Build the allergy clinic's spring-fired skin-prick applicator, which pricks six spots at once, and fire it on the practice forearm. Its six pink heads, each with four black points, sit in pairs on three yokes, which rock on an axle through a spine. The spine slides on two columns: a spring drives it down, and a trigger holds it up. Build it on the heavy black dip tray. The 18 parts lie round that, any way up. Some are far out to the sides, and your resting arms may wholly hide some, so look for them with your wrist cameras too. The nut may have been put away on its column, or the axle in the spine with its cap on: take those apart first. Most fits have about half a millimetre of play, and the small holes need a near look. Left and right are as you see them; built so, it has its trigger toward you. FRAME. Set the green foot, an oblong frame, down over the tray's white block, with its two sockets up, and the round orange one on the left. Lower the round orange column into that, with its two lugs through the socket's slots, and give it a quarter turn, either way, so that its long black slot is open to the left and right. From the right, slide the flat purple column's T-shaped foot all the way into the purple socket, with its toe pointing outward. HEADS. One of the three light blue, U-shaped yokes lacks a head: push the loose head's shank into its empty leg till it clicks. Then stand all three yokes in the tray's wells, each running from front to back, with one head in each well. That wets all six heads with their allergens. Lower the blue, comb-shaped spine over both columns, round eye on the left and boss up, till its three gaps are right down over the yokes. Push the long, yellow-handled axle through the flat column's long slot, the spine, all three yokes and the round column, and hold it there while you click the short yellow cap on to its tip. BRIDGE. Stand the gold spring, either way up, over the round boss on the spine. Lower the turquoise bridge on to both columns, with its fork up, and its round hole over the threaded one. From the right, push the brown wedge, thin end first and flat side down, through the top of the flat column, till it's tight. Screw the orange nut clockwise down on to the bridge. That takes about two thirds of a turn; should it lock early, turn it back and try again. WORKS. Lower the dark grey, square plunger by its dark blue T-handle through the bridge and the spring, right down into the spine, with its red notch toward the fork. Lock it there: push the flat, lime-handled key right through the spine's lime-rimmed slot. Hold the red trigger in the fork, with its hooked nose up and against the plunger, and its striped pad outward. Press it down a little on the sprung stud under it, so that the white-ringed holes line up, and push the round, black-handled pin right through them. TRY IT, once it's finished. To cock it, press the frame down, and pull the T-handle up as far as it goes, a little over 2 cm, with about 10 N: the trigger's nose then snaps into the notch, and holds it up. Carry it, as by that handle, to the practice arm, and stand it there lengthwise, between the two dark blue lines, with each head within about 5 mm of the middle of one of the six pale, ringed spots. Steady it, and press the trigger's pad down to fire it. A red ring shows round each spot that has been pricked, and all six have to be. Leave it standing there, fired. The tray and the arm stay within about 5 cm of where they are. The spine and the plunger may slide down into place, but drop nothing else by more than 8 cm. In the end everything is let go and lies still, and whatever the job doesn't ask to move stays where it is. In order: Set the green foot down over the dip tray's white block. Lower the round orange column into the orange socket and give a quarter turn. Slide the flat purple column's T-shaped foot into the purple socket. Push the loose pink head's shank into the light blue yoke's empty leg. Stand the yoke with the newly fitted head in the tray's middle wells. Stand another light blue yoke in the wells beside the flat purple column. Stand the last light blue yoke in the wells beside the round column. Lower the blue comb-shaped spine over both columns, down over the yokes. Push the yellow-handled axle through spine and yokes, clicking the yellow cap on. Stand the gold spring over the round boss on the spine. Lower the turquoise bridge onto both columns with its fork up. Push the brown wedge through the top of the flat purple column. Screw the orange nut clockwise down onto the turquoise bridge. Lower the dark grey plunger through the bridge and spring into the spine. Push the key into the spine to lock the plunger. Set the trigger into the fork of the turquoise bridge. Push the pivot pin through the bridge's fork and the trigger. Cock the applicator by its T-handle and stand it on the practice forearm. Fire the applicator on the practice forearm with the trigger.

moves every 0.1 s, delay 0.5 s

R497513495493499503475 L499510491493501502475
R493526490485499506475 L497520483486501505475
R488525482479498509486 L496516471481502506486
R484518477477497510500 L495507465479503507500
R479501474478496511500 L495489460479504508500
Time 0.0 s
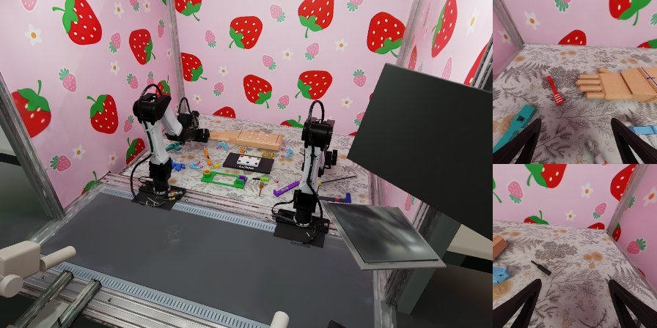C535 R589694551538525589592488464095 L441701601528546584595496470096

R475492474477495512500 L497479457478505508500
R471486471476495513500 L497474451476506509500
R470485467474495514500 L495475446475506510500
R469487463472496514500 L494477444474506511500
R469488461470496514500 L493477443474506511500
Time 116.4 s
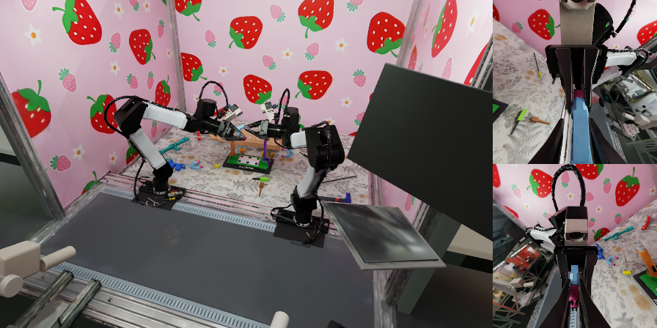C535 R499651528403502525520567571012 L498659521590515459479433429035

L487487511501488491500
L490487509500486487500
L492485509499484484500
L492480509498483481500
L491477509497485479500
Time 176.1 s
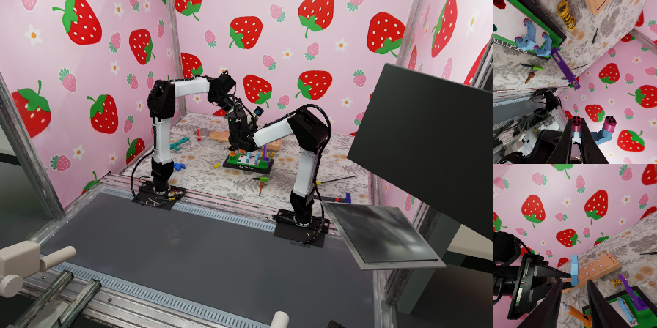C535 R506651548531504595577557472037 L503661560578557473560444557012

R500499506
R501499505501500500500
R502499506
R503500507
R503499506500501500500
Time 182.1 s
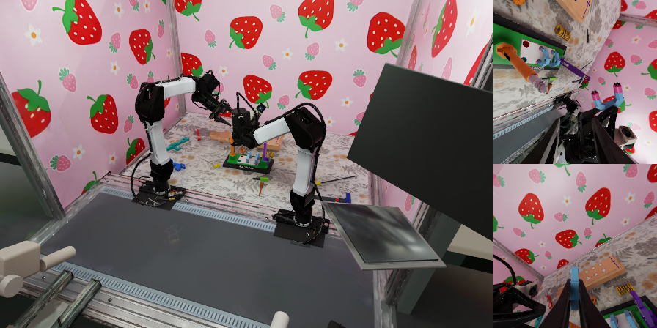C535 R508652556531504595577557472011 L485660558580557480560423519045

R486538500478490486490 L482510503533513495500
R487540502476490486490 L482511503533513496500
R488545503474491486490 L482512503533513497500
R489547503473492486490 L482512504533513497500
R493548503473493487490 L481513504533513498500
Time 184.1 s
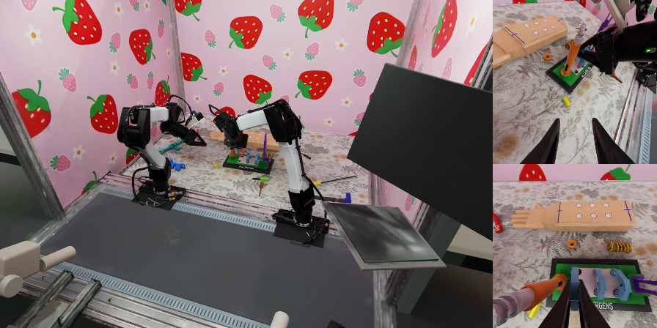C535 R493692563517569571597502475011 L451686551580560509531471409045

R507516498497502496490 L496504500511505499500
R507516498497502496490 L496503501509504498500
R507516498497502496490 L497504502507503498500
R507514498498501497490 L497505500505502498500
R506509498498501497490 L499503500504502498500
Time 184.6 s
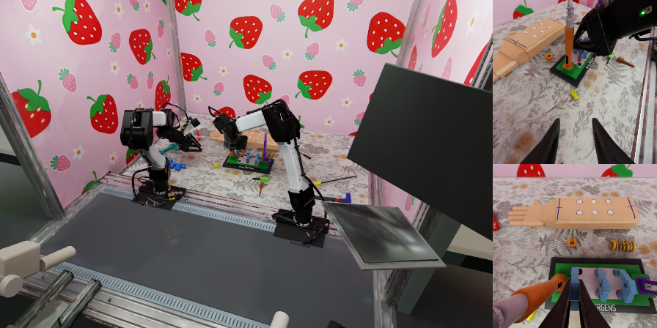C535 R492694563517569570597502474011 L447691549579560513523491403045

R503503499 L500500501503502498500
L501498502502502498500
R500497501 L501498502502501497500
R500496501 L501498502501501497500
R499496501 L502498501501501497500
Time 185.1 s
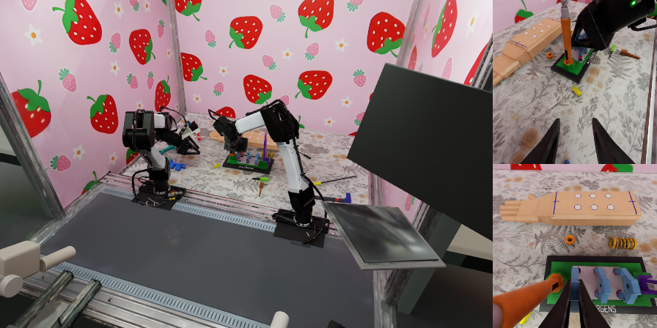C535 R493698563519570568596499474011 L445694549579560516521498402045

R499496502 L502498501
R499495502 L501498501
R499496502
hold
hold
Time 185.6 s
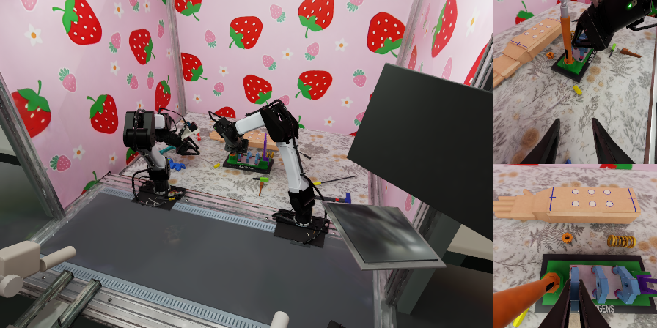C535 R494700562520571567596498473012 L444694549579559516521499402045

hold
hold
R500502500
R500503501500500501490
R500505500
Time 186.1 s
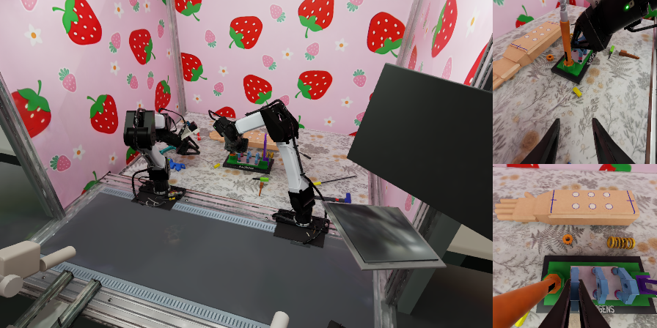C535 R494698563520571568596498473012 L445694550580557516520499402045

R500507500
R500508500
R500508500
R501509499
R501508499
R502508499
R502509498
R502509498
R502509498
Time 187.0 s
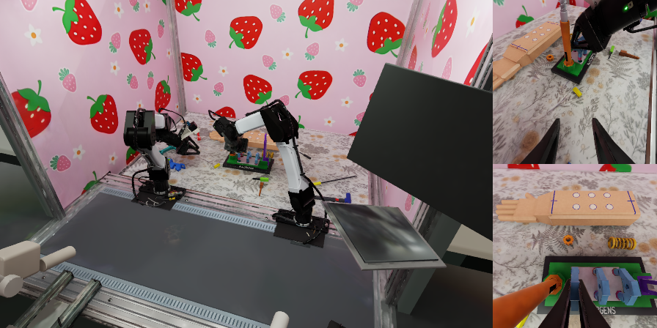C535 R493699563520570568596499473012 L445694550580557516520499402045

R502508498
R502507498
R502508498
R502507498
R502508499
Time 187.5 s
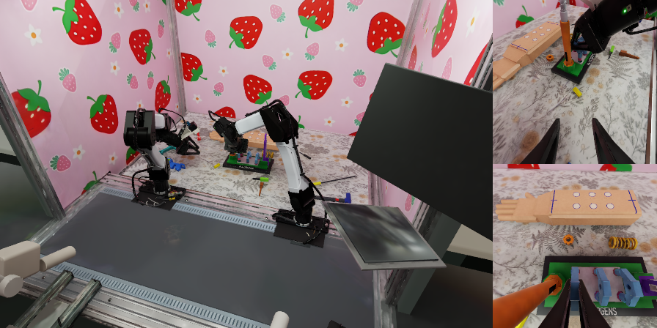C535 R493699563520570569596499473012 L445694550580557516520499402045

R501507500
R500505501
R500503500
hold
hold
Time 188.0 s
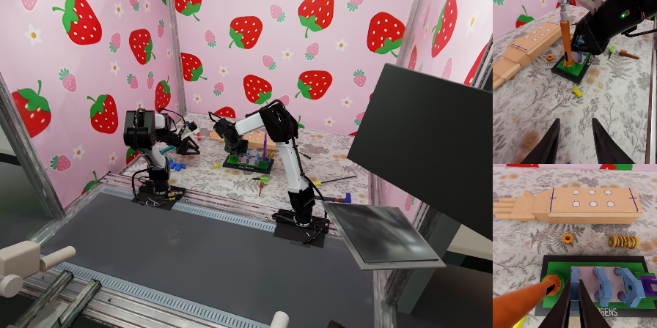C535 R494701563520570568596498473012 L445694550580557516520499402045

hold
hold
R500503500
R500505500
R500505500500500500514
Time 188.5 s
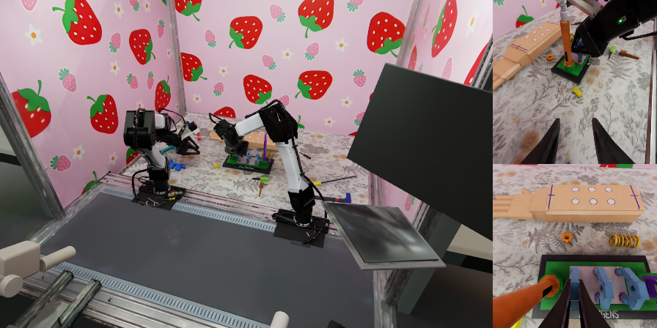C535 R494702563520570568596498473012 L445694550580557516520499402045

R500504500500500500512
R500502500500500500510
hold
hold
hold
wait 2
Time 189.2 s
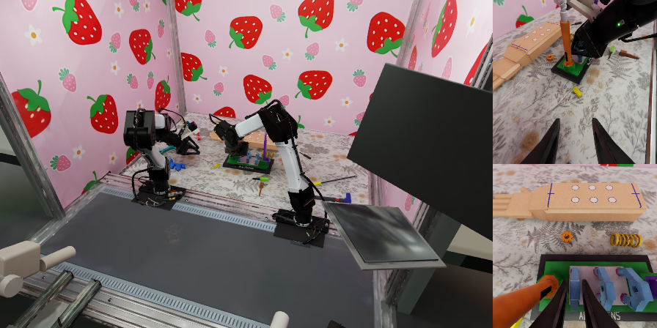C535 R494703563520570568596499473022 L445694550580557516520499402045

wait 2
R500500495499500499500 L497504498500501504500
R501498491 L494507497500502508500
R499491485 L489510496501503513500
R498483481 L485512496502504517500
R500474476 L481513496502505521500
R504466473503500502500 L478514496503505524500
R517465469504500502500 L478514496503506524500
R526469468503501501500 L478514495503506523500
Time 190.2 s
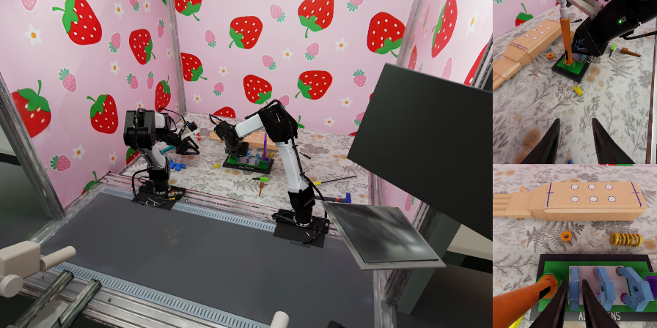C535 R495704562521571567596498472022 L444694550578561516519501402045

R526476471 L481511495503505520500
R526479472 L482509496503505519500
R527480470 L482508497504505519500
R528480468501500500500 L483507498504505518500
R528478468 L482508499504505519500
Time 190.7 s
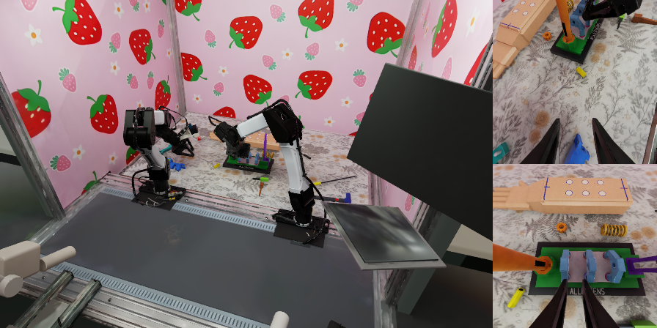C535 R497700553521572567596498473022 L437697550563576516514509401045

R528479468502500499500 L481507499504506520500
R527483470 L482506500504505519500
R528483470 L480506500505506520500
R528484471 L479506500506506521500
R523485476 L482505500505505518500
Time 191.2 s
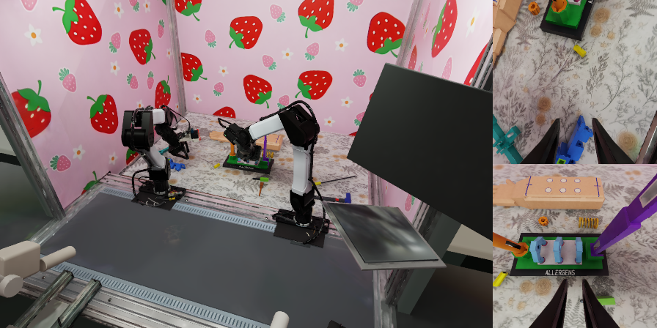C535 R509695541521572566596497472022 L431700550546588516506515401045

R518486480502500500500 L480506499505505519500
R516487482503499501500 L478508499505505521500
R512490486 L477509498505506523500
R508490492 L476511496505506524500
R503492497 L481510496503504518500
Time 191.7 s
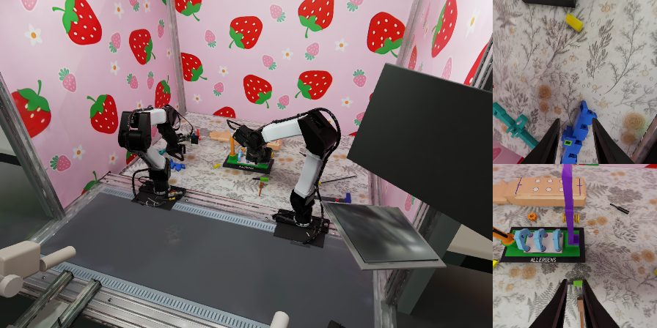C535 R520690529521571567596498472022 L425702550525595519494521402045

R502494497 L482509498504504517500
R502494497 L483508499504504516500
R502494497 L485508499504504514500
R501494498 L486508499504503513500
R501495499 L487507500504504513500
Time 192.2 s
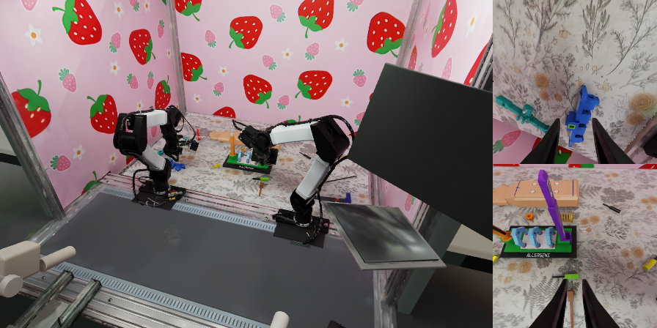C535 R523688525520571568596499473022 L420703550506597523482524405045

R501497500 L489507500504504512500
L491507499503503510500
L492507499503503509500
L494506499502503506500
L495505500502502505500
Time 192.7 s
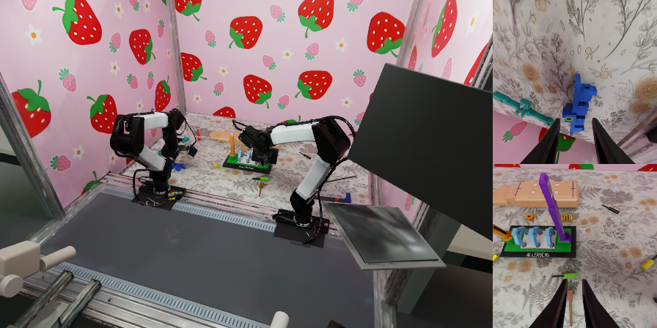C535 R523687524520570568596499473022 L415705549491596526473523407045

L496504500502501503500
L497504500502501503500
L497504500
L498504500
L498503500
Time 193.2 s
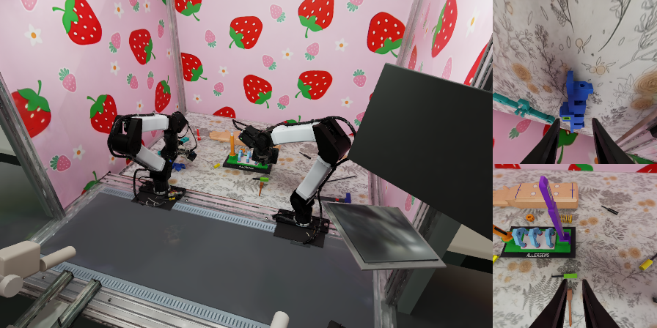C535 R524687524520570569596499473022 L414706548485595528468522408045

hold
hold
hold
hold
hold
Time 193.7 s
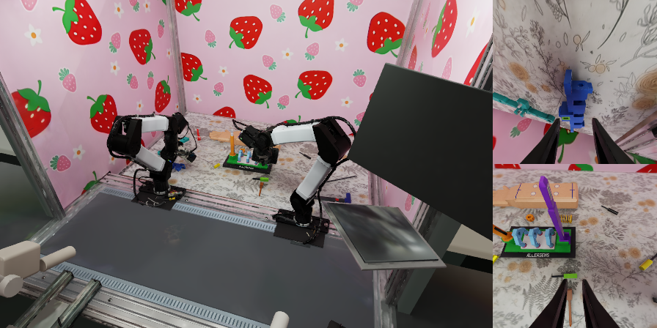C535 R524687524520570569596499473022 L413707548484594529467523409045

hold
L500501500
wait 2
L500501501
L500501502
L501503508503500498500
L502505513505501498500
L500510512504501498500
L499512510
L499512508501500499500
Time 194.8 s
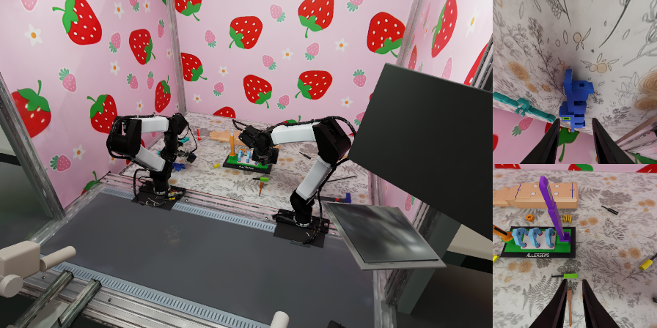C535 R524687524520570569596499473022 L413707548483594531466524409045

L500510506
L501508505
L500507502500499499500
L499507500498499499500
L499507500
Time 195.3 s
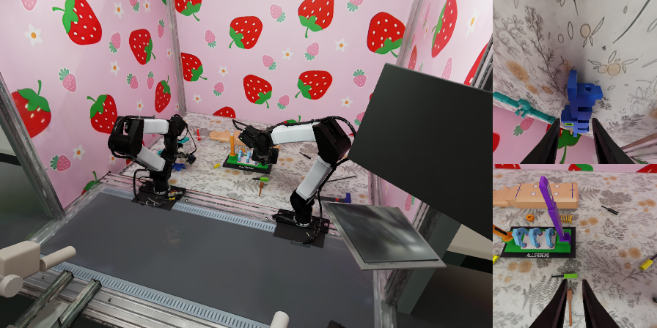C535 R524687524520570569596499473022 L412711551483593534465527410045

L499507499
L500505499
L501502500
hold
L502501500
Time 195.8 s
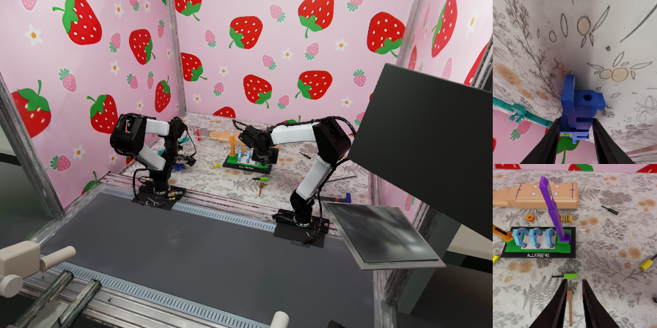C535 R524687524520570569596499473022 L411714552482593533466526410045

hold
hold
hold
L500500500499499500460
L500500500499500500460
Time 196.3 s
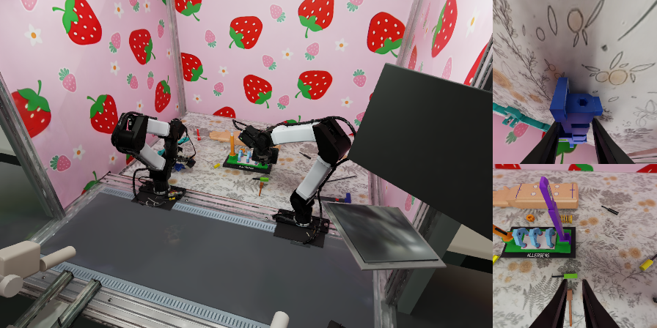C535 R524687524520570569596499473023 L411716551482593532466524409045

L500499501500500500471
L500498501501499500471
L500499501500500500471
hold
hold
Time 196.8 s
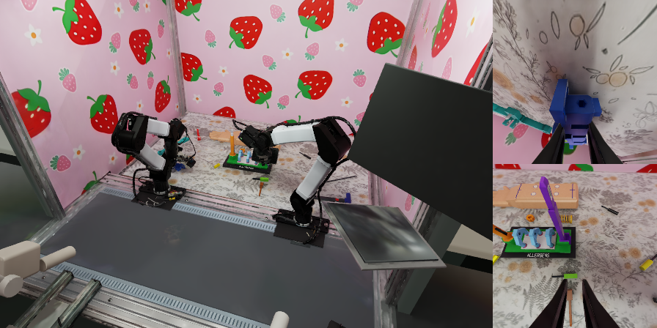C535 R524687524520570569596499473023 L411716551483593531466524409030

L500498501
L500498501
L500498501
L501498501
L501498501
L500499501
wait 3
R503501498498502501500 L499498495498500501490
R507501496496503503500 L497496491496500501490
R515498495495507506500 L498487494497500501490
R522495493494511509500 L500479498
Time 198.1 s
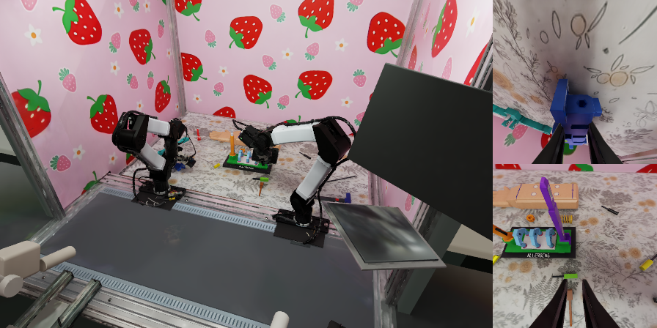C535 R524687525520570569596499473023 L411716551483594530466523409030

R527491493494514513500 L506475508503502499490
R529489493494515515500 L512478514506505499490
R531489493494515516500 L519489513504509499490
R531488493495515517500 L524497511502513500490
R531488493496515517500 L523502504500514501490
R530487493498514518500 L522503500500515501490
R530486494500514518500 L520500495502514500490
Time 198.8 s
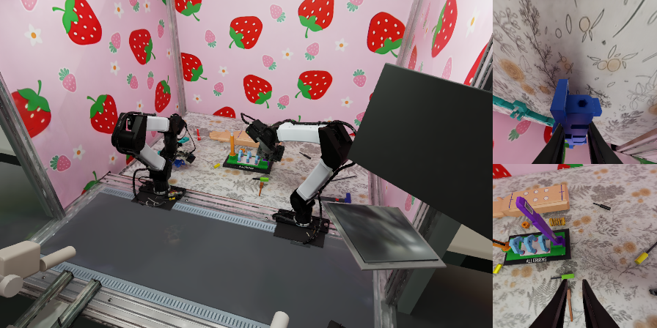C535 R530683524520574565592509462023 L412710552483594530465523409030

R529485495501513519500 L518498492504513499490
R528484497503512518500 L514501493505510498490
R528484499505511518500 L510507493504507498490
R527483500507510516500 L504515495502504500490
R527482501508509515500 L503518498
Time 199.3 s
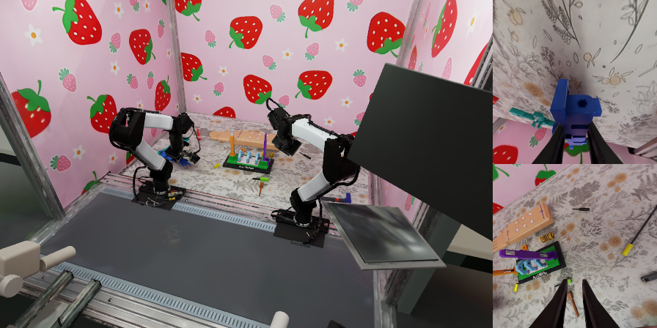C535 R546675524518577561575529441023 L420709553488594532450522416030

R513487503506504511500 L502513502
R513485504508503509500 L500513501501500500490
R514485506509503508500 L499512500
R516485505509504507500 L498512498500500501490
R514485506509503505500 L499509499
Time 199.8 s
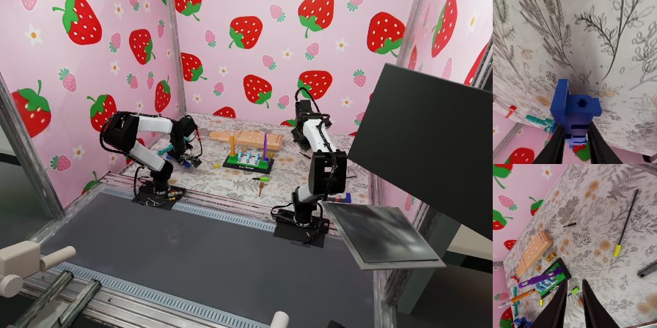C535 R563667522518575563549549428023 L425710550494593536440525424030

R511486507508502504500 L500504501
R511487506508502503500 L500503502
R511488506508502502500 L500503501
R506491506506500501500 L500503501
R504492506505499501500 L499502500
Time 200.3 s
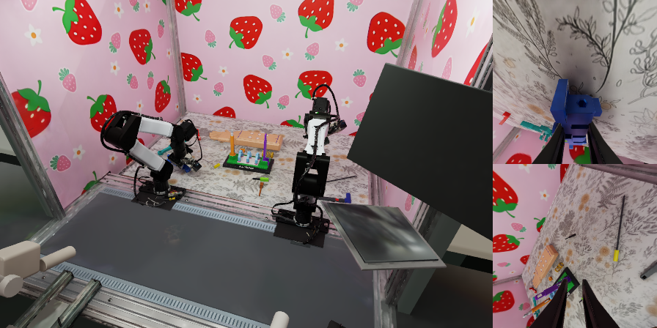C535 R574662521520571567532560427023 L424715549493594535440524424030

R504493505504499500500
R507493504504500500500
R507493504504501500500
R507493504504501500500
R506493505504500499500
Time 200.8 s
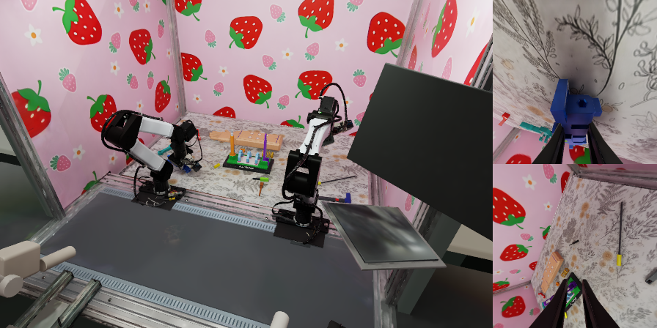C535 R578659521522568570526565429023 L424716549493593535440524424030

R504494505503500499500
R502495505503499499500
R500495506503498500500
R500496506503498500500
R500496505503498500500
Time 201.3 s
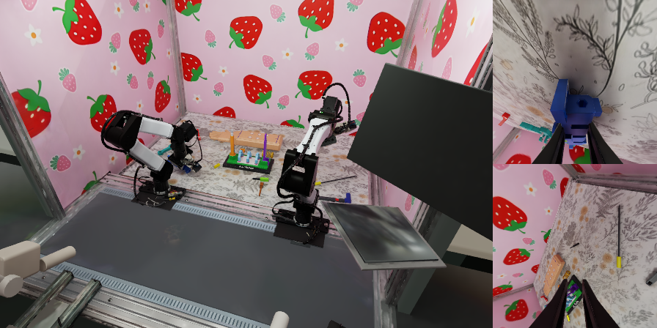C535 R581659520524567570523566429023 L424716549494593535440525424030

R500496505502498499500
R500497505
R500498504
R499498502
hold
hold
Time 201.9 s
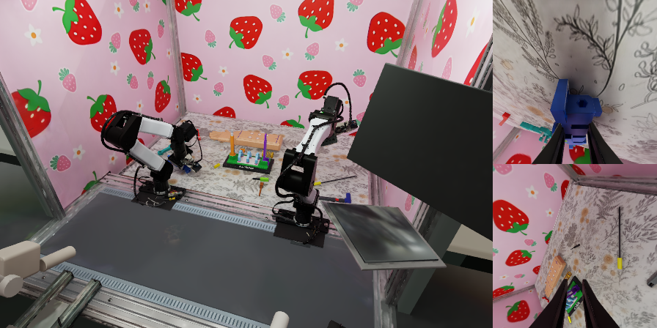C535 R582658521524566571522568430023 L424716549494593536440525424030

hold
L500501500500500500518
L500501500500500500518
L500500500500500500516
hold
